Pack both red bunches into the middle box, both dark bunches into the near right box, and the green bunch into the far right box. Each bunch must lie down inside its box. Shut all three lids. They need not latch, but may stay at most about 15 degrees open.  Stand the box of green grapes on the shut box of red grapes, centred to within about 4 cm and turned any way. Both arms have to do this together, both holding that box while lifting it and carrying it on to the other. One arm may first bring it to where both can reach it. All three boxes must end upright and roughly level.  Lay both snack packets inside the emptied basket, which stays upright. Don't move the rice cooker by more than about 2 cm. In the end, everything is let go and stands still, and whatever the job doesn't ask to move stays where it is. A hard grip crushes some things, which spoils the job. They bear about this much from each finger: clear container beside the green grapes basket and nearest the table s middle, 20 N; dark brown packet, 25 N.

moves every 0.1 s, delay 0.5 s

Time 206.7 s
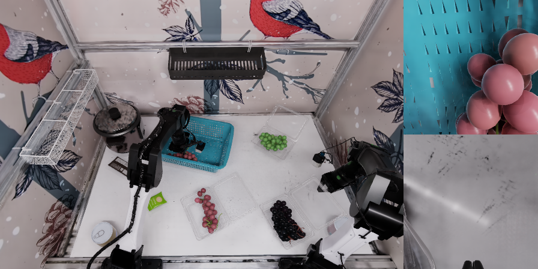C550 R613699344468595500588530537000 L476710395512599502472506404009

R462491480504510487500 L493477481492500503500
R462499482505511487500 L494460482496500501500
R461511487506512488500 L495438486503500499500
R461518492507512489500 L497418493510501497500
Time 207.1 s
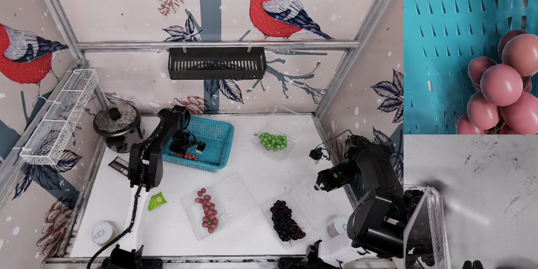C550 R603687340473596504590524537000 L476711395512599502472505404009

R462526494508511491500 L500399497517502495500
R463531497508510493500 L502386498521504494500
R468533499508507495500 L504395496523507493500
R471533501508505497500 L507412494521510494500
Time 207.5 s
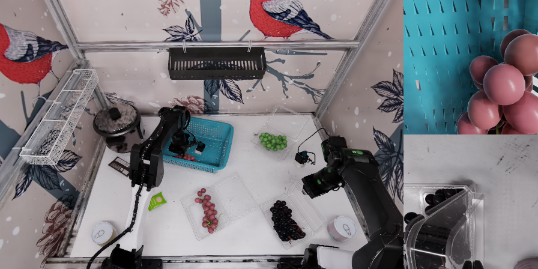C550 R587682332483598510592512538000 L475709391509599494473497404009

R482530505507503498500 L513435470514517497500
R490527508505501499500 L519451450509524499500
R498523508504501499500 L523461428504529501500
R501522506502501498500 L526462422505531500500
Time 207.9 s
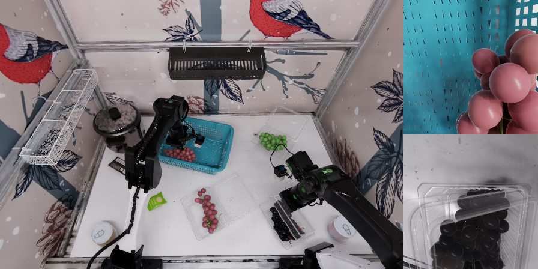C550 R572691325490599511592505540000 L475691391512599503472507404009

R502515503501501498500 L528469424507531498500
R504513500500501497500 L528479426508530497500
R506514496497501495500 L529492431509528496500
R509515491495501494500 L530501435510526494500
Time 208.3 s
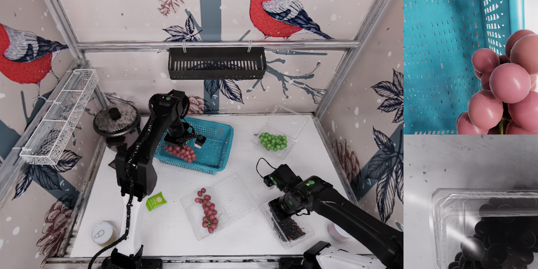C550 R566701322492599512591503541000 L478679380513599505458510410009

R511504487494499493500 L526509442510523493500
R512492483492497493500 L523512449510519492500
R514474488492495493500 L514507462508514493500
R515456497494493495500 L508502472505511494500
